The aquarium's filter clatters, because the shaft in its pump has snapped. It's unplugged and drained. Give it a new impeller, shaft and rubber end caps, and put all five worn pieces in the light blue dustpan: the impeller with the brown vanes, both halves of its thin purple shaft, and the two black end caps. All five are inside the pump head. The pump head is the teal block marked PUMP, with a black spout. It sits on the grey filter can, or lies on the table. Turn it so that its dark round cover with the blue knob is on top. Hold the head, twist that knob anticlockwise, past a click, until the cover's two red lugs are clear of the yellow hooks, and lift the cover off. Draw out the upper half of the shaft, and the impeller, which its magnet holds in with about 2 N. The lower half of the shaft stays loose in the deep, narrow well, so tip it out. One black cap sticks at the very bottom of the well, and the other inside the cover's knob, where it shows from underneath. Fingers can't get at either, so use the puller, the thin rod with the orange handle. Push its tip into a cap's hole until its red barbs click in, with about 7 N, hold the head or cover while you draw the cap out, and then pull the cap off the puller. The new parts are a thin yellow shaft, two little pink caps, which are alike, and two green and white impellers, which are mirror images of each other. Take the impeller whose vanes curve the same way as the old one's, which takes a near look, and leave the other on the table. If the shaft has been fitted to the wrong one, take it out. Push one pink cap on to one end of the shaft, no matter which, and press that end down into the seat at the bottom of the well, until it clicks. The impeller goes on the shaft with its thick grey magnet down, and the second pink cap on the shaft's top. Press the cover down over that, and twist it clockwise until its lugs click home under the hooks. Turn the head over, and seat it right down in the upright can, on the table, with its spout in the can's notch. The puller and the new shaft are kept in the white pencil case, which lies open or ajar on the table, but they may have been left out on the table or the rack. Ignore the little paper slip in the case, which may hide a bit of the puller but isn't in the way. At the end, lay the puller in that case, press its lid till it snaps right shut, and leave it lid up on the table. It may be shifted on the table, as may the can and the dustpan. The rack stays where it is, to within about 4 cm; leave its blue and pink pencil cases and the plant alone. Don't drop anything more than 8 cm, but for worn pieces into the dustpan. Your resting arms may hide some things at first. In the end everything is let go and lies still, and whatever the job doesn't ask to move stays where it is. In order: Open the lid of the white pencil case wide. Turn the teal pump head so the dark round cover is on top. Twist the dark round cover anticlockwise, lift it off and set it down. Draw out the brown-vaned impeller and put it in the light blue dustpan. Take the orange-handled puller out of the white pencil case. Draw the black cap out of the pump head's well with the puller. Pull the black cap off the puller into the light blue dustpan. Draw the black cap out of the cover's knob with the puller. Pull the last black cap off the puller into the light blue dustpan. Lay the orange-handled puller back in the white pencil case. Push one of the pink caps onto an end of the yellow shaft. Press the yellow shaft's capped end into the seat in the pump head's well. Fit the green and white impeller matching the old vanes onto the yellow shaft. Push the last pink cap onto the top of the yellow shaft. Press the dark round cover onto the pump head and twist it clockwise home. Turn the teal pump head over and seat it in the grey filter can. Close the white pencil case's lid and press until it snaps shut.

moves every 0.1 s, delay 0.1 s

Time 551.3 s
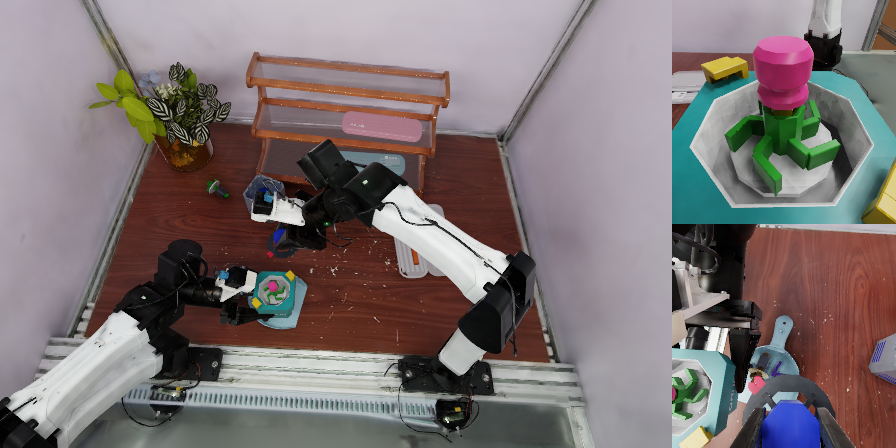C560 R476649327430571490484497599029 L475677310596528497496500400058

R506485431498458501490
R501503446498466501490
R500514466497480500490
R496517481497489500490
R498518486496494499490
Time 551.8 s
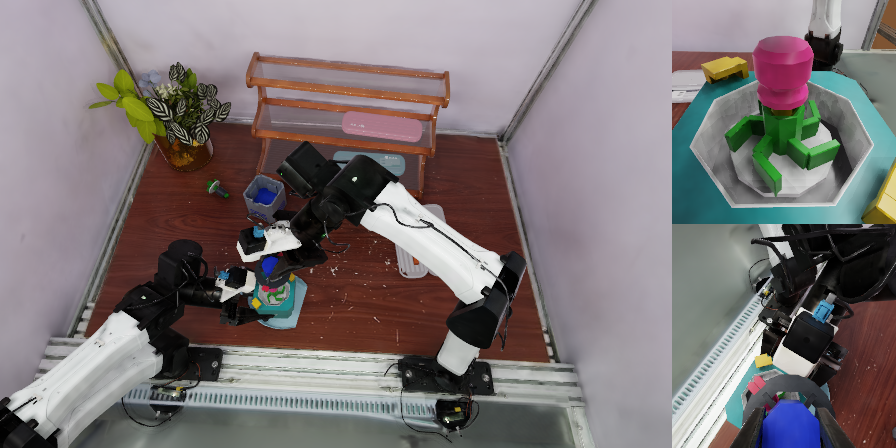C560 R475647312437571469451495587029 L474679309596529496496499400058

R498518486495494498490 L501496502503500498490
R498515486495494497490 L502493503504500497490
R498513486494494497490 L503491504505500497490
R499512486494494497490 L503491504505500497490
R499512486494494497490 L503491504505500497490
R498512486494494497490 L503491504505500497490
R498512486494495497490 L503491504505500497490
R499513486494495497490 L503491504505500497490
R499513486494495497490 L503491504505500497490
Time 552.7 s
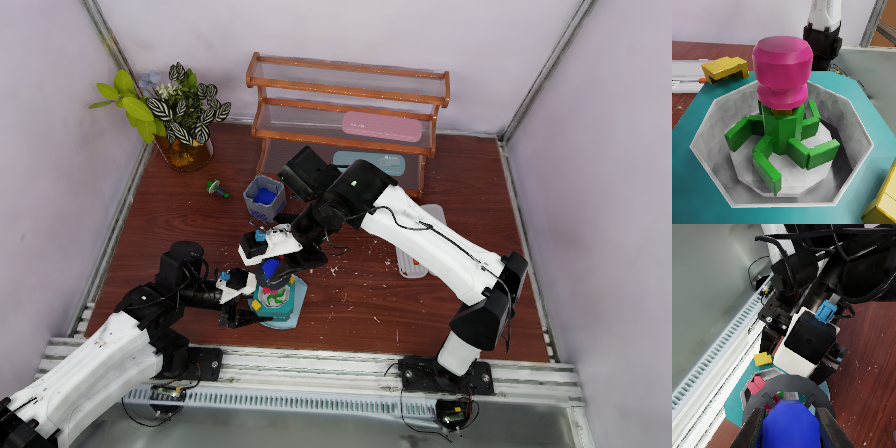C560 R475648312437571469451494587029 L474680309595531495496496400058

R498512486494495497490 L503490505505500497490
R498511486494494497490 L503490505506500496490
R498511486495494497490 L503489505506500496490
R501509485494494497490 L503489505506500496490
R504507485493494496490 L504489505506500496490
R506502487493494496490 L504489505506500496490
R509497488493494496490 L503489505506500496490
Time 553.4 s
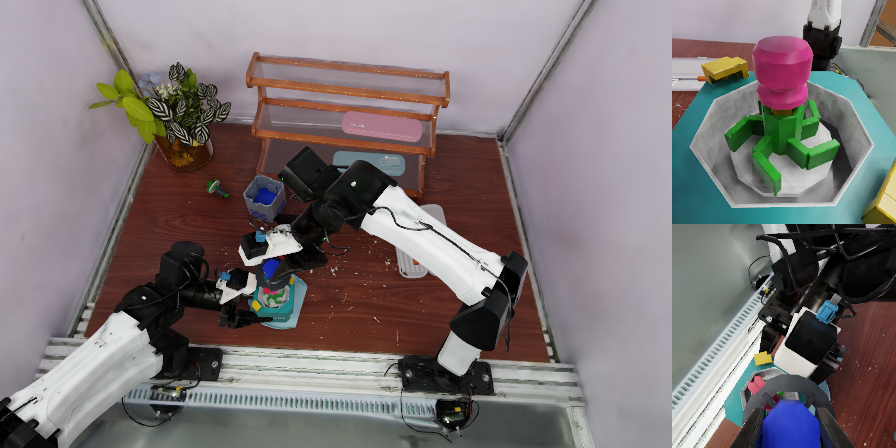C560 R475648312437571468450494586029 L474680309595531495496496400058

R510492491494495497490 L503490505506500497490
R510489494494496498490 L503492504504500497490
R508492494495497499490 L502495502
R505495493496498500490 L501498500
R504501491497498500490
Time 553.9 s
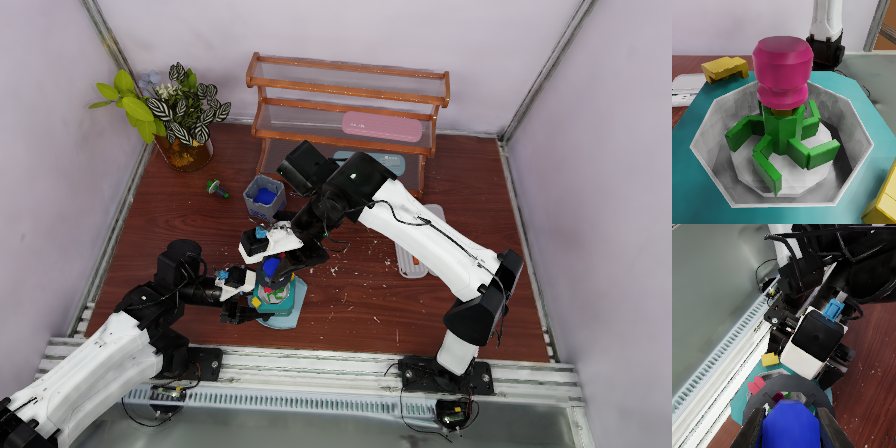C560 R476646312438570466448496585029 L475677311596527497497502400058

R503504490497498500490 L499503499
R501508489497498500490 L499503499
R500510489497498499490 L499502499
R500505490497498500490 L500502498
R501499492 L499503498
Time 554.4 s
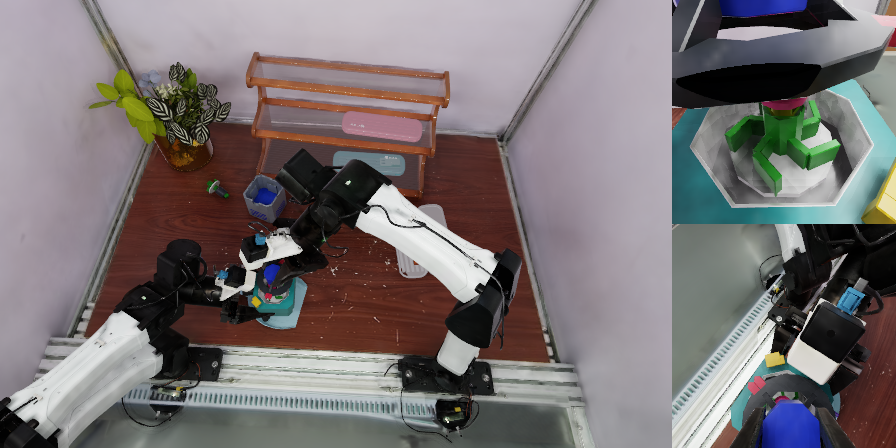C560 R475651310440571464447498585029 L475677311596527497497502400058

R503496493 L499503498
R503495493 L499503499
R504493493 L500503498
R504492493 L500503498
R505492492 L499502499
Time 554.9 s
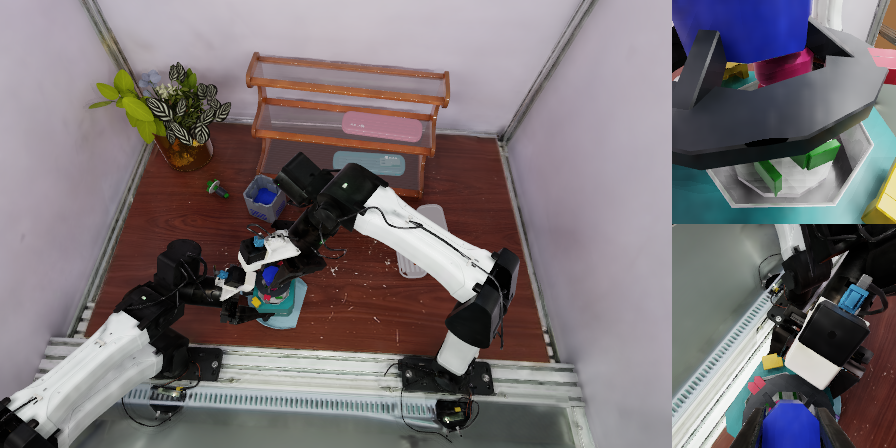C560 R474652310439571464447498585029 L475677310596527497497501400058

R505492492 L499502500
R505492493
R505493493
R504494494
R503496496
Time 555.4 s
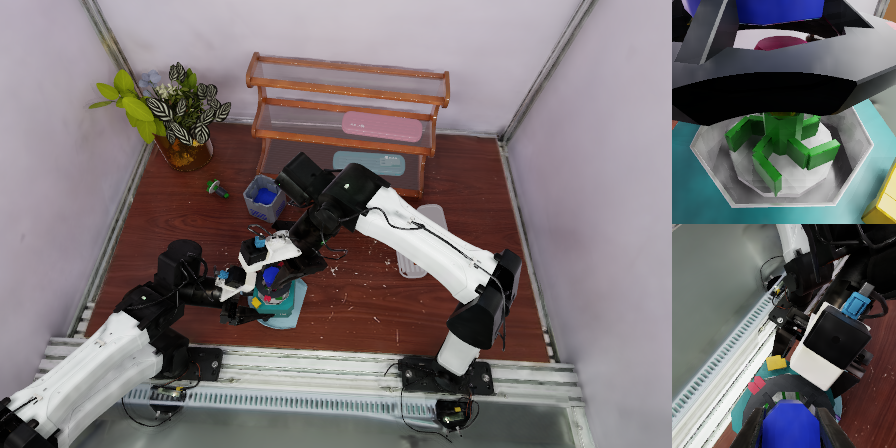C560 R475650309439570463447498585029 L475678310596528497497500400058

R501499497
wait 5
L501499500
L502497500
L503495500500501501490
L504492501
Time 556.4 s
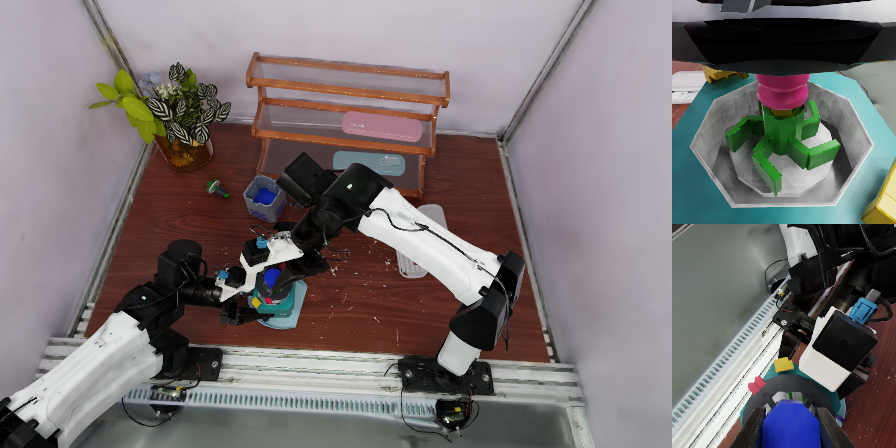C560 R476650308439570462446499584029 L475677310596528497496501400058

L504492501
L503496501499500501490
hold
L501503501
L501503501
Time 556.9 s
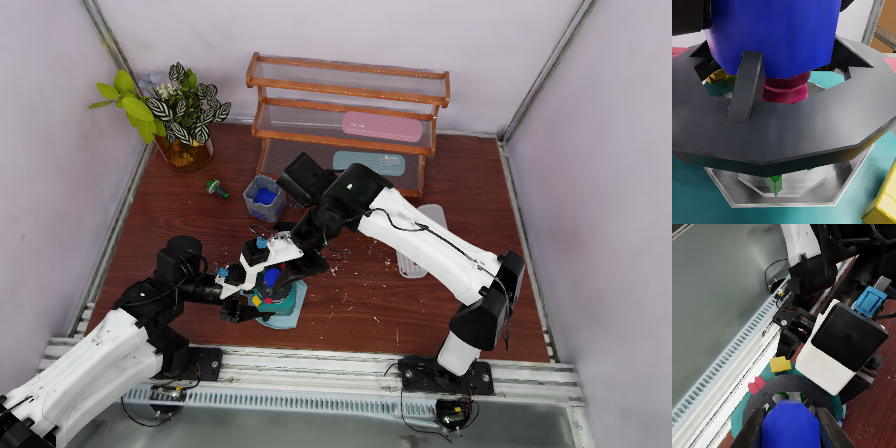C560 R476650308439570462446499584029 L476674310596527495494502400058

L500502501
L500502502
L500502502
L500501502
hold
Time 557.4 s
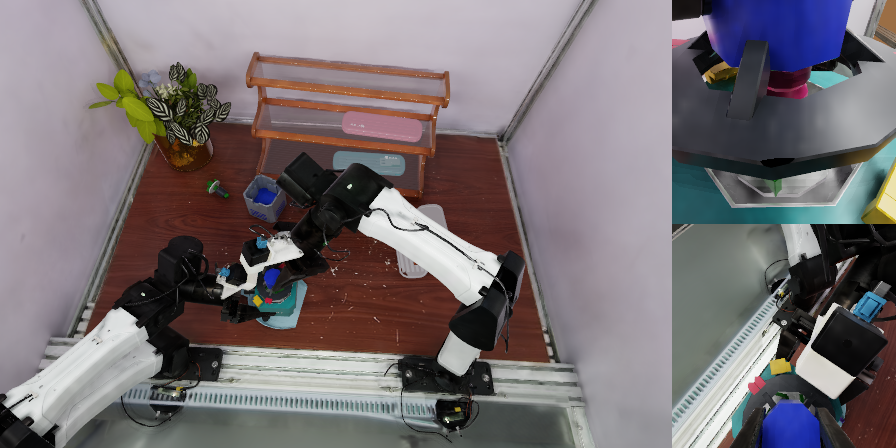C560 R476650308439570462446499584029 L476675310596528496495501400058

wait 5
L500498500
L500497499
R500500501 L500495499
L500494499
L500494499
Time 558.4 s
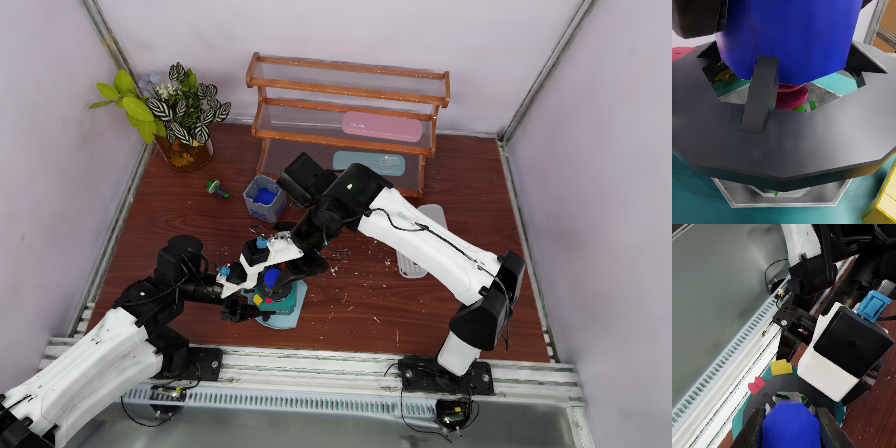C560 R476650308439570462446499584029 L476673310596528496496501400058

L500494499
L499494499
L499493499
R500501501 L500490499
R501502501499501499490 L501487500503501498490
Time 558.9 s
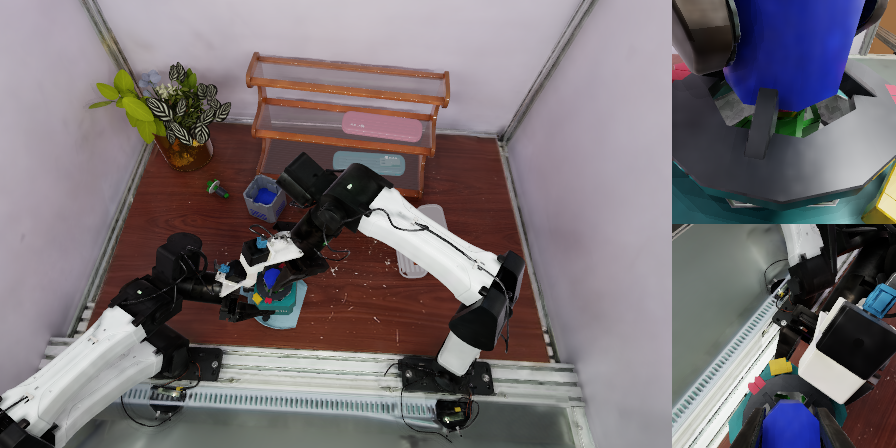C560 R475650308439570462446499584029 L476672310595530496496498400058

R503507502499501496490 L502480500506502496490
R506512503500502493490 L503476500508503494490
R507518504500502491490 L503473499510504492490
R509523504499502488490 L504471498511505491490
R508524504499502488490 L504471498512505491490
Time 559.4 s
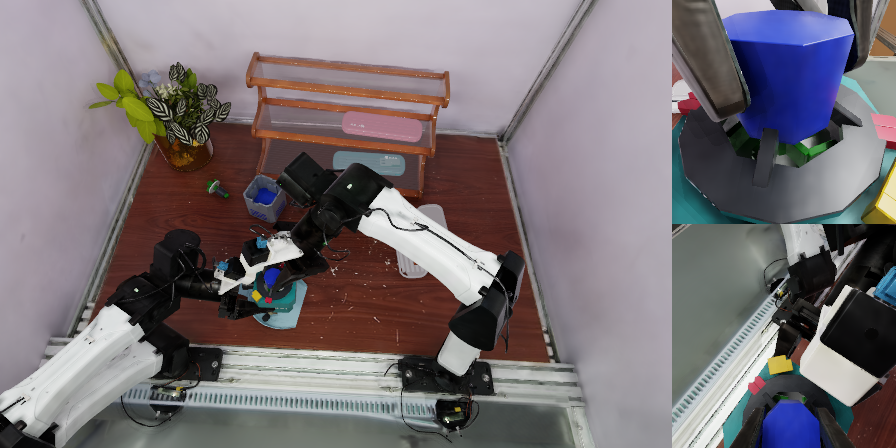C560 R476650308439570462446499584029 L476669310596529496496500400058

R508524504499502488490 L504470498512505491490
R506521504499502490490 L503474498510504492490
R504517503499501492490 L503479499508503494490
R502510502499501496490 L502488499505502496490
R500502501499500499490 L500496500502501499490
R500500501499500500490 L500498500501501499490
R500499500 L500499500
hold
L500498499
L500498499
L500498499
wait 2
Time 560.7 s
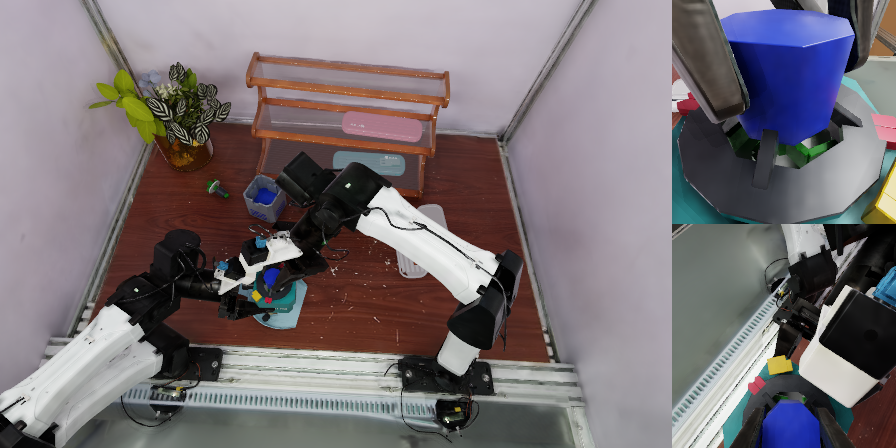C560 R475650308440570462446500584029 L476670310596529496496499400058

hold
hold
hold
hold
hold
hold
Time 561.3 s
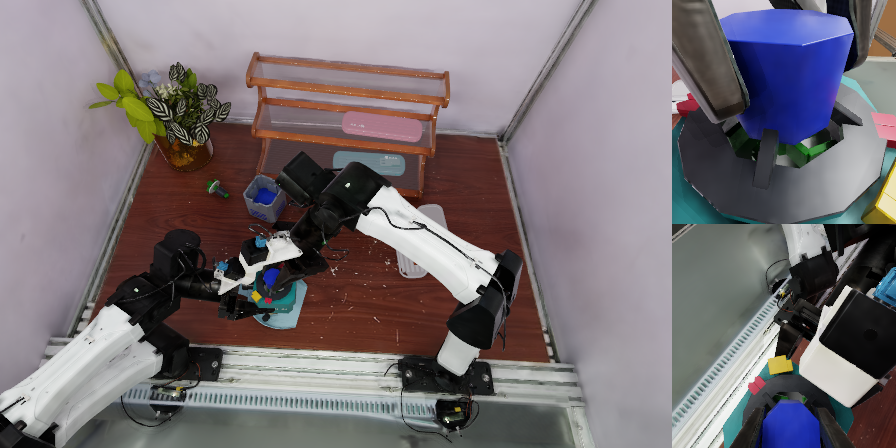C560 R475650308440570461446500584029 L476669310596529495495500400058

hold
hold
R502504501501501499490 L501496500502501499490
R504508502501501497490 L502492500503501498490
R505513503501502494490 L502486499505502496490
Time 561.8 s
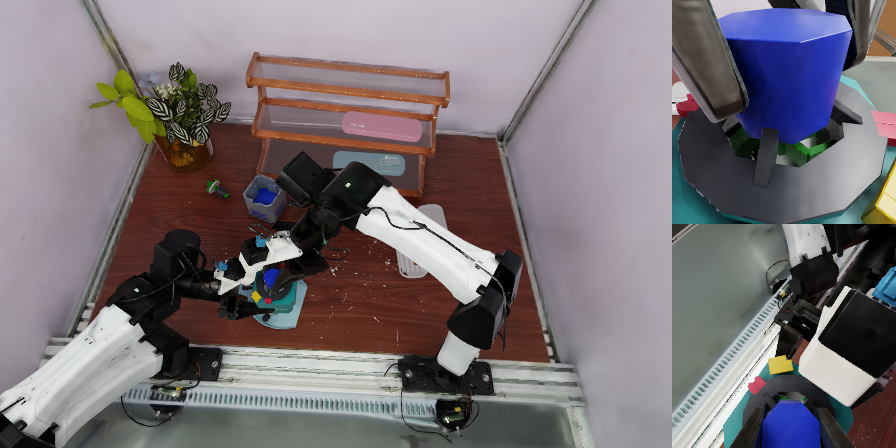C560 R475649308440570461446500584029 L476669310596528495495500400058

R506518505500503491490 L503480500508503494490
R505521507500506490490 L503477500509503493490
R504524510500510488490 L503473500510503492490
R503524511500517488490 L503474500510503492490
R504525511500523488490 L503474500510503492490
R505525511501527489490 L504473499510503492490
R505524511501528488490 L504472499511503492490
R505523511500529489490 L503474500510503492490
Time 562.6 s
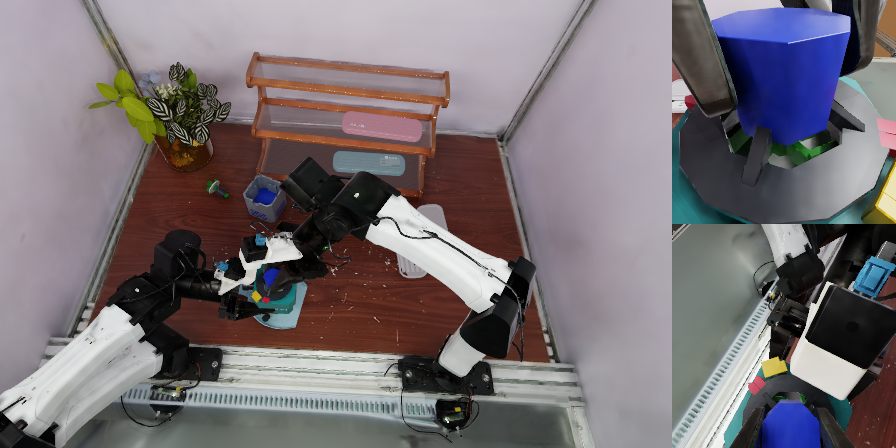C560 R475650308434569472463502593029 L476670310596528495495499400058

R505521511500530489490 L502477501510502493490
R504518512500532491490 L502482502508501495490
R502513512500532494490 L502487502506501497490
R502511511500531495490 L501491502505500498490
R502508510501529497490 L501495502503499499490
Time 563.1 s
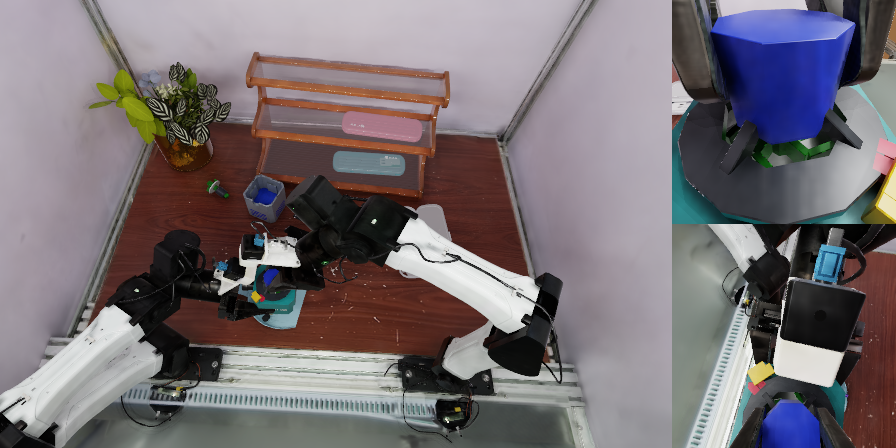C560 R475649308430570490488502599029 L476669310596528494494499400058

R501505508501522499490 L500498502502499500490
R500502505501517500490 L500501503501498501490
R500501503501509500490 L499502503
R501501502501503501490 L499503503
R501501503 L499503503
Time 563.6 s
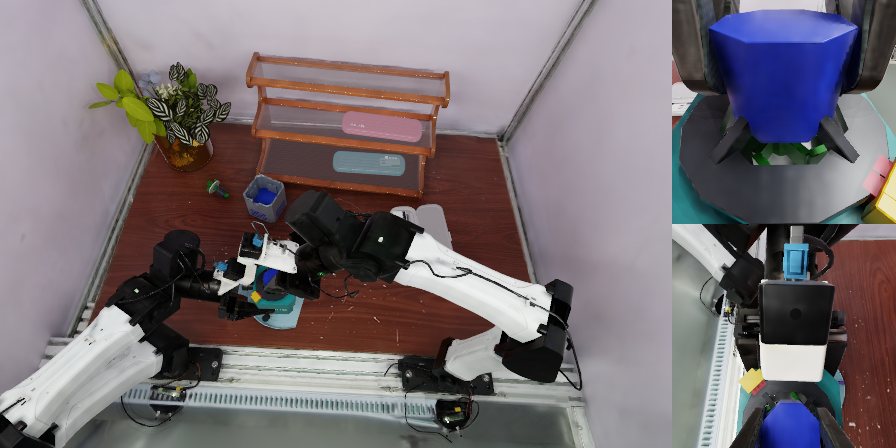C560 R475649308429571500502502600029 L476669310596527494494499400058

R501501504501500501490 L500503503
R501501503 L500503502
R500501502 L500503503
R500501502 L499503503
R500502502 L499503503
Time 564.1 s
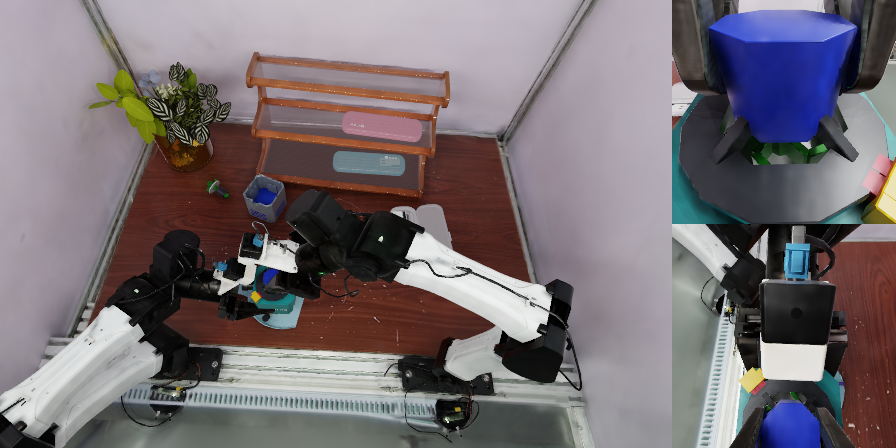C560 R475649309429571500501501600030 L476669310596527495495500400058

R500502502 L499503503
R500502502 L500503502
R500501502 L500502502
L500501502
hold
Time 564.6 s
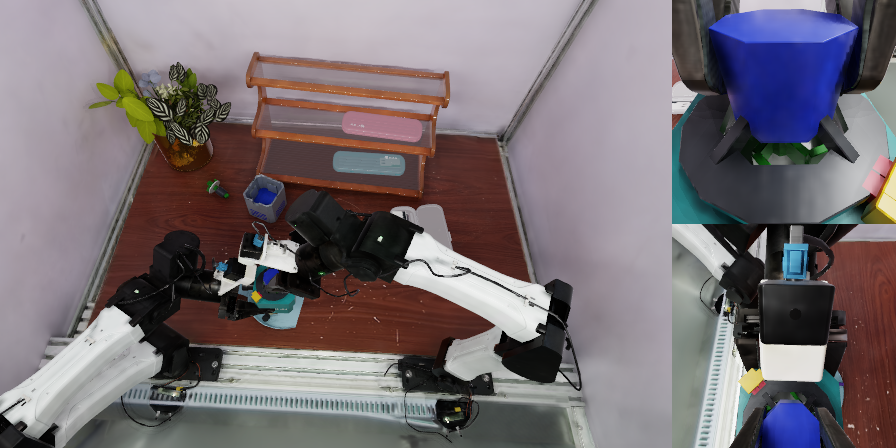C560 R475650309429570500501501600030 L476670310596528496496500400058

hold
hold
R500499501501501500521
R501499501501501500521
R501498501501501500519
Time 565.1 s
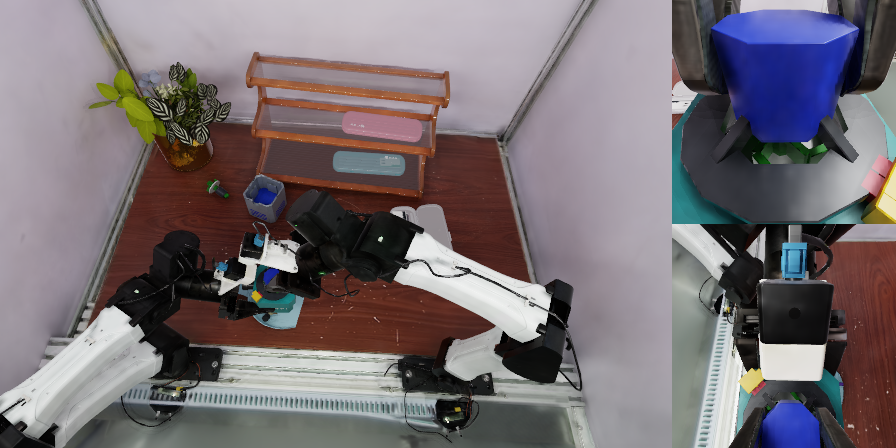C560 R475650309429571500502502600048 L476669311596527497497502400058

R500497501 L499502499497501501490
R500496501 L499504498496501502490
R500496501 L499503498496501502490
R500496500 L499502497496501501490
R500496500 L499501498497500501490
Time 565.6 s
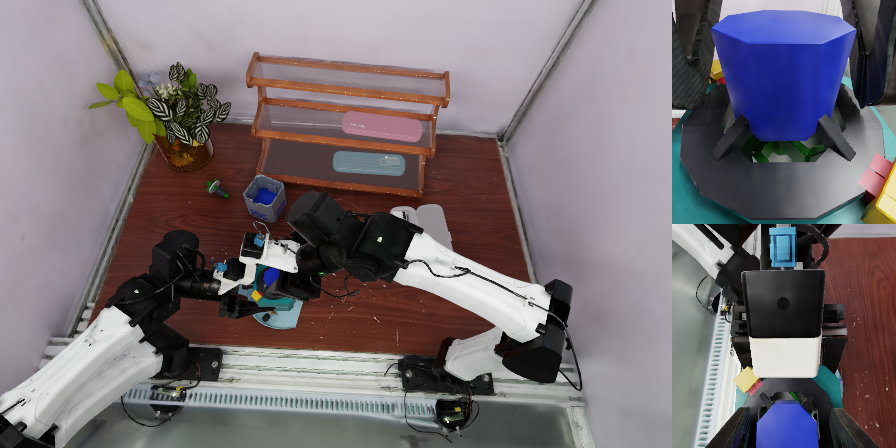C560 R475651309430571501503501600049 L476669311596528497496502400058

R504494498500499499500 L499499498
R508491496499499498500 L500498498
R512479495498498498500 L500498499
R515469493496497498500
R515469499490496500500 L499504501502500503490
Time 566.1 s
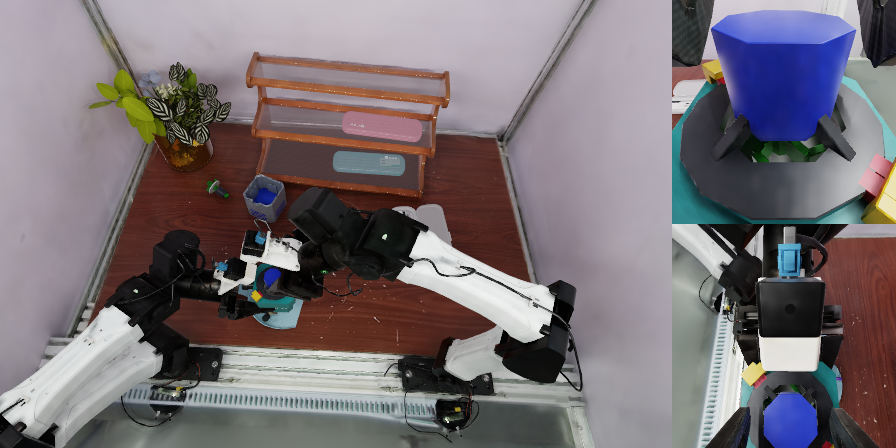C560 R477644309429571501502501600049 L476669311596529497496501400058

R513478504483495501500 L498508502505501506490
R513506521471497499500 L496512506513502515490
R511525531462497499500 L495516511520502523490
R512538541457499498500 L493516517530504532490
R512540544455500500500 L491517521536506538490
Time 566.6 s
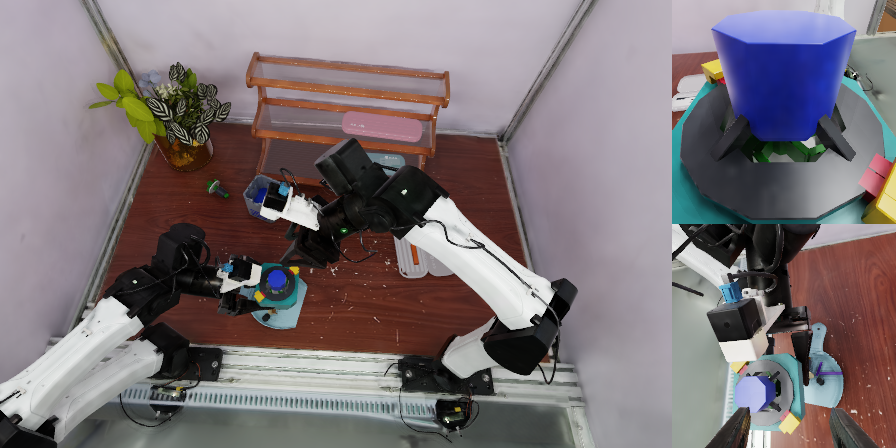C560 R484643323427567486509529595049 L476669313590543499492515402058

R509533538461500501500 L490516524539506542490
R507526532467501502500 L489515527541506544490
R504515519477500503500 L487512528542505544490
R502509511484499503500 L486509530542504543490
R500502502489499503500 L486505532543503542490
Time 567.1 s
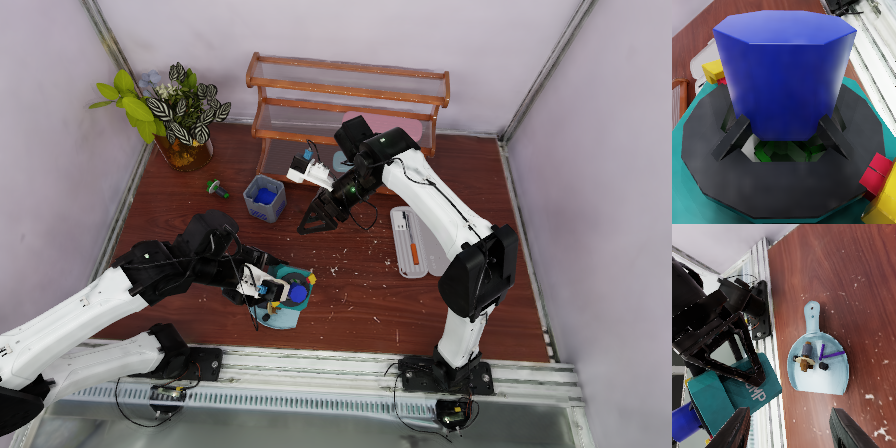C560 R488656341425559470515559579049 L478670319561576520459552425058

R499500498492498502500 L486502533544503542490
R499500495493498502500 L488499534545503542490
R499501496493498501500 L488495534545503541490
R499502496493499501500 L489493534546503540490
R499502496493499501500 L490489534547503539490
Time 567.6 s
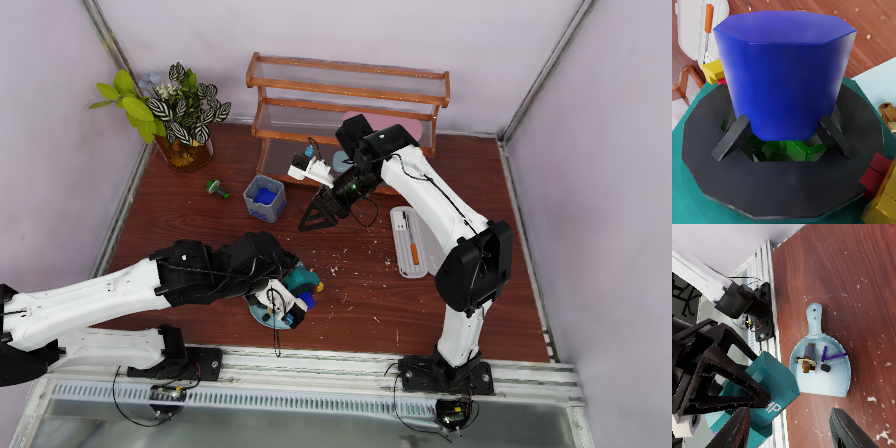C560 R487655341425558468513561578049 L480671325535580549429556459058

R499502497494499501500 L491488532546503538490
R500502498496499500500 L493486530545503536490
L494486527539502529490
L493488523535501525490
L490494518526499519490
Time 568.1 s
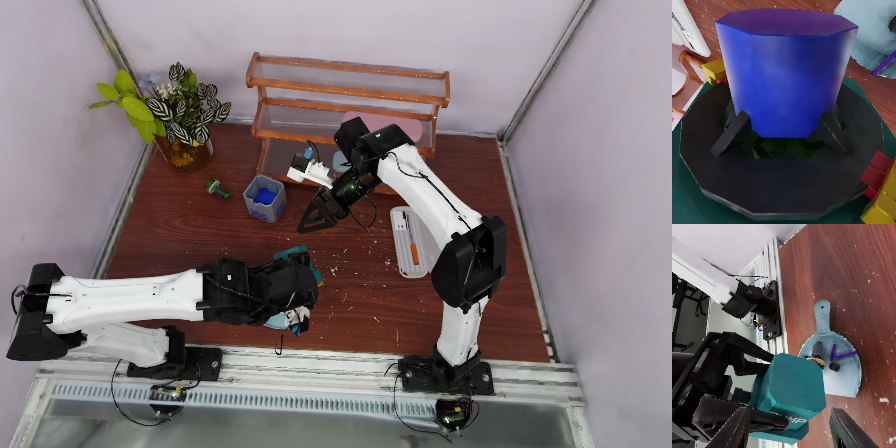C560 R487656340425556464512565575049 L483670330518563575408539490058

L487500513520498516490
R495515499495499493536 L486499510515497512490
R490532497490498485536 L486498508513496509490
R491532498491498486520 L486497508512495508490
R496526495493499488500 L486497508511495507490
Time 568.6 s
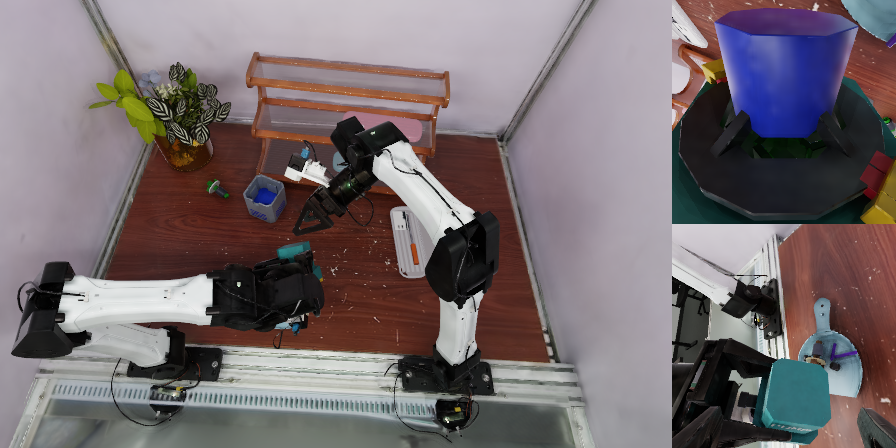C560 R484661341429557459515569571084 L484671332517558580406533496058

R502511495498500492500 L485498508511495508490
R503502497500501495500 L485498508511495507490
R503502497501500496500 L486498507510495507490
R502502497501500496500 L489495507509495505490
R502501498501500497500 L492493506507496503490
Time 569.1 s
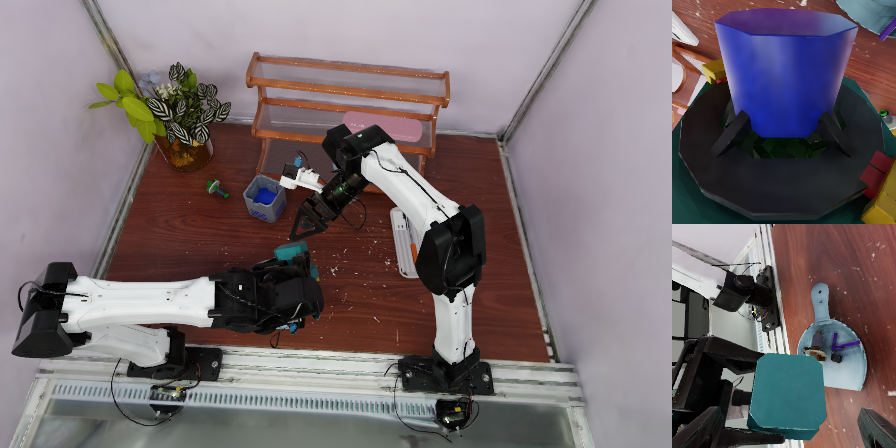C560 R485664340432559457518571569084 L482672332513555583404529496058

R501500498 L494493505506497502490
L495495503504498501490
R500498499 L496497502503498501490
R500497499 L497499501
R500497499
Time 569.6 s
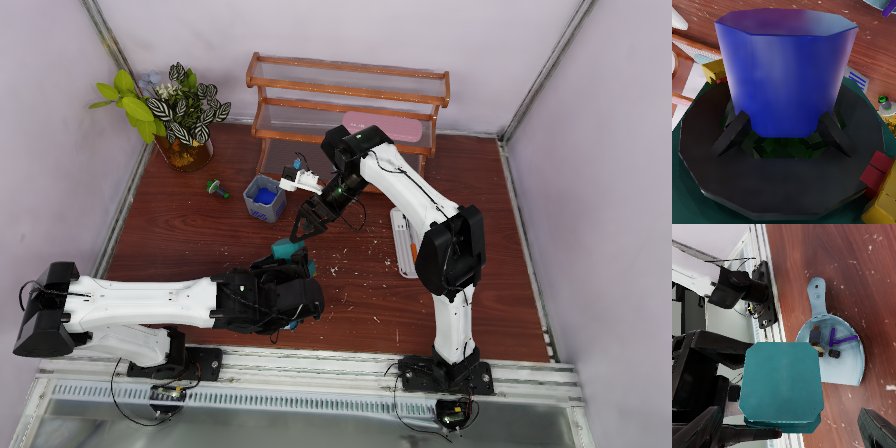C560 R485665340433561457520570569084 L480670334510550586404528495058

R500497499
R500497499
R500497500
R495499500501501502500
R490502501502502502500
R484506497503502502500
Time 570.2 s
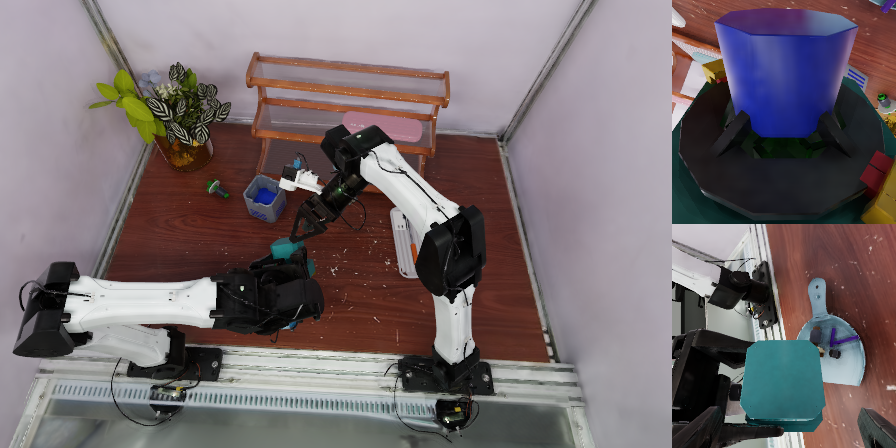C560 R484664340433561458520569569084 L480670334509550586404527494058

R480512494502502502500
R480517492
R480520493501501501500
R486518495500501500500
R490515496
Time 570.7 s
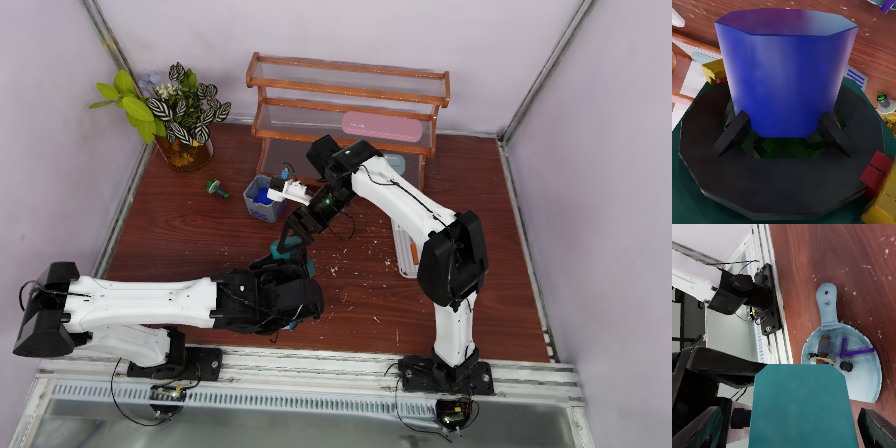C560 R478668334433561458519570569084 L480670334509550586404527494058

R495510499
R497507501
R498506502501500500460
R499506502501500500460
R500507502500500499460
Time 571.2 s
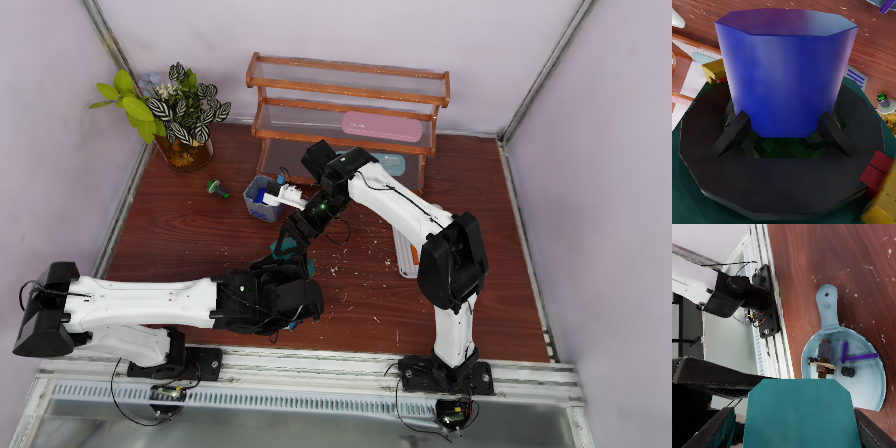C560 R477669335433562460521568570058 L480670334509549587404527495058

R498503499498499501460
R499503498498499501460
R499503498498499501460
R499503498 L502501499
R499503499 L502501499
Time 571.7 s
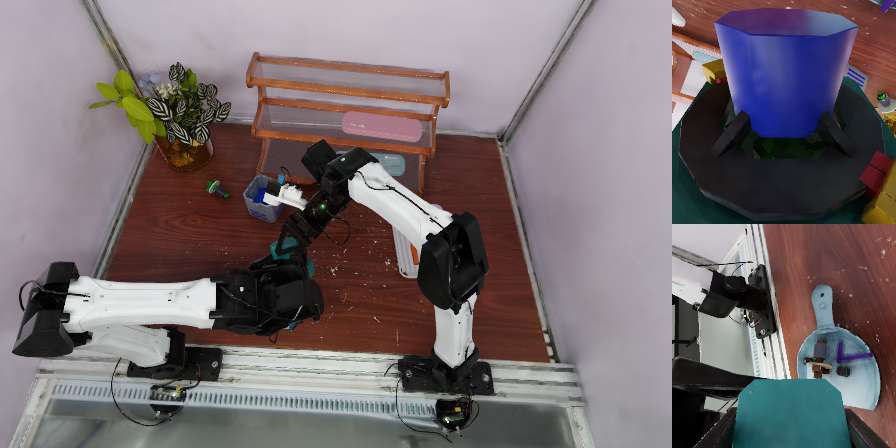C560 R477670334433562460521568570058 L480670334509549586404527495058

R499502499
R499502499
R499502499
R499502499
R499502499
hold
L501498500
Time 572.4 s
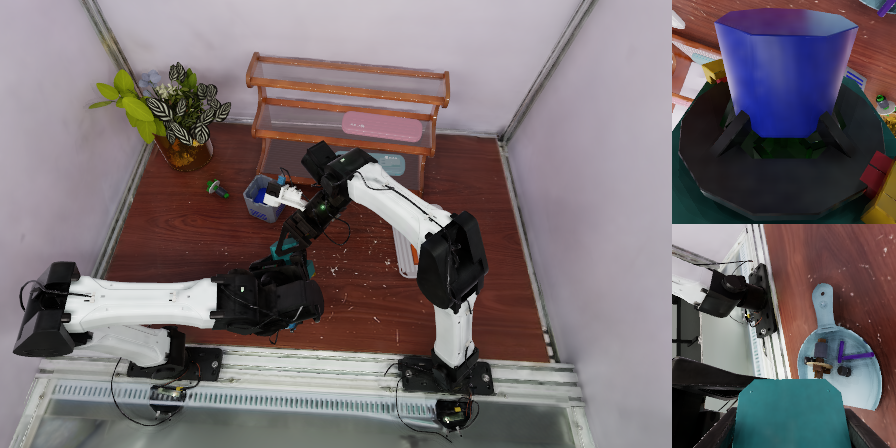C560 R477670334433561459521569569058 L480671333509550586404527494058

L501498501
L501497501
L501497501
L502497500
L502497500
L502497501
L501497501
L501497501
L502498500
L502498500
L502498500
L501498501
L501498501
L501498501
L502498500
L502498500
L501498500500500499531
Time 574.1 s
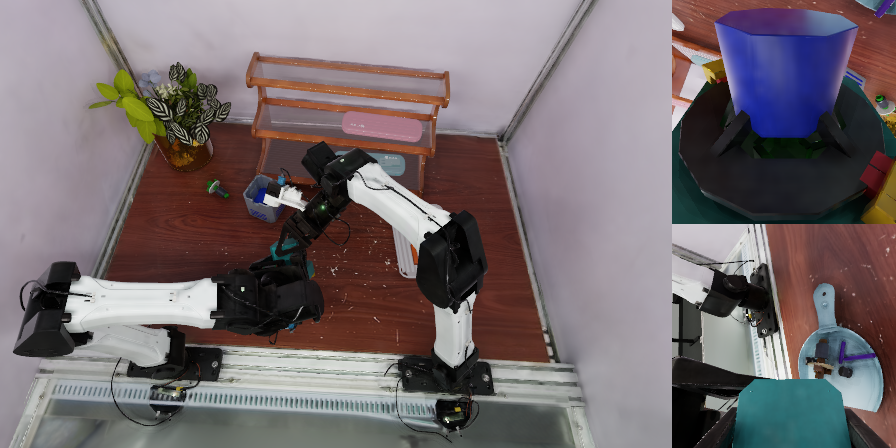C560 R476670334433561458520569569058 L480671333509550586404527494058

L501498501500500499531
L501498501500500499526
R500498502 L493507499499500503500
R500498502 L492508499499499504500
R500498502 L492508499499499504500
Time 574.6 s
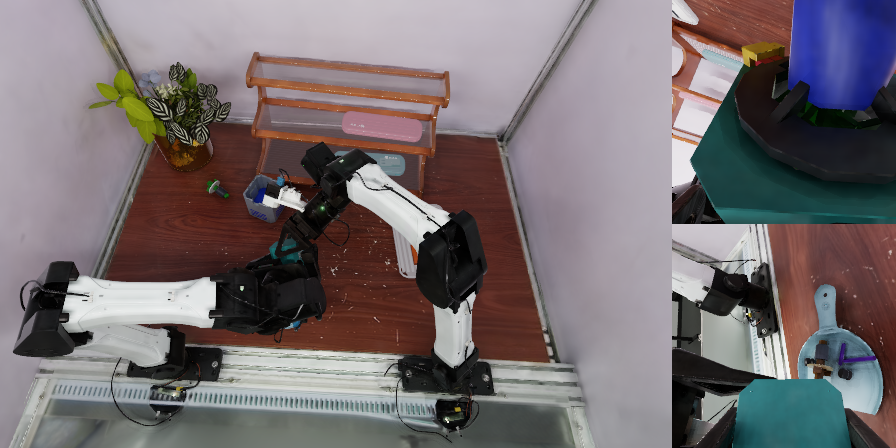C560 R476671334433561458518569570058 L483668333512549586405531496088

R500498501 L492508499499499504500
R500498502 L492508499499499504500
R500498501 L493507499499499504500
R500498502 L494506499499500503500
R500498501 L496505499498500503500
R500497501 L492503494498499503500
R500498501 L488501490498497503500
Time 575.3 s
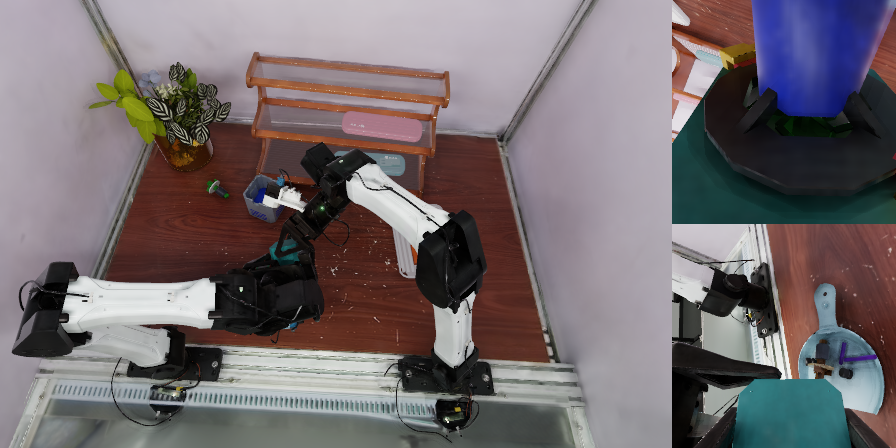C560 R476671334433561458519570569058 L480670333510550586404528495088

R500498502 L487492479499497503500
R500498501 L489482469500497502500
R500499503502501500490 L496475465500499499500
R500499504 L498477467500499500500
R495492520511504500490 L499486476500500501500
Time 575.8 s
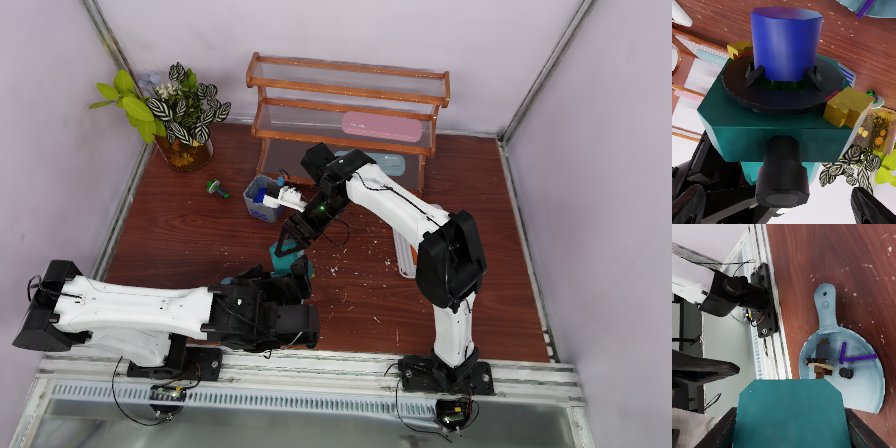C560 R476671334433561458520570569058 L478664323510550586405529493088

R491484535519507501490 L502491482500501502500
R484473555529511504490 L502495490
R480469569535513507490 L503497494
R477470579540515508490 L502498497
R475471585543516510490 L503499497
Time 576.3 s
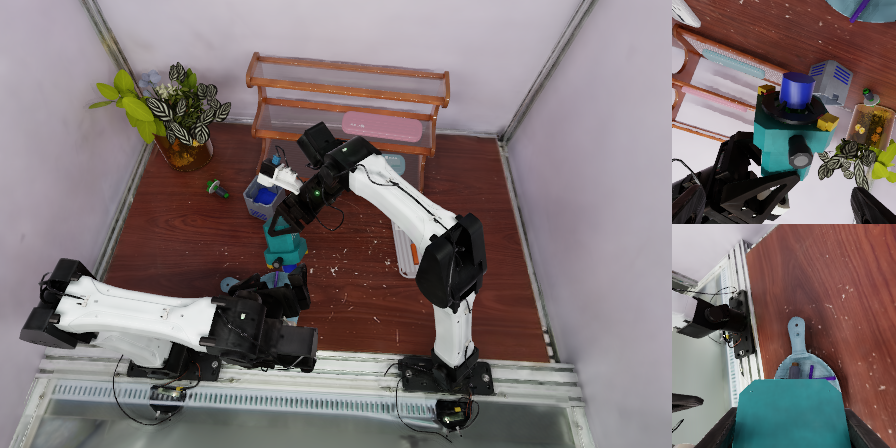C560 R471661350427567486525545586058 L478662319509550586405529493088

R474477591545518510490 L504499497
R474478594547519512490 L504499497
R475484591545518512490 L504499498
R477489585543517512490 L502499499
R485504561530512508490
